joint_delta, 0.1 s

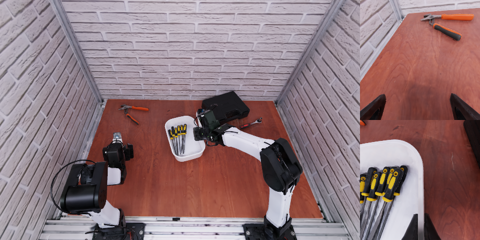R joints 34 112 80 -18 5 19, 438 -32 95, 58 27 -77, 27 -95 -14, 5. L joints 6 91 21 41 -13 6, 371 373 55, 83 30 -47, 24 -95 -19, 85. Camera -118 66 886, 63 0 -78, 0 -100 1

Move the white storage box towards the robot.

R521435416542551538495
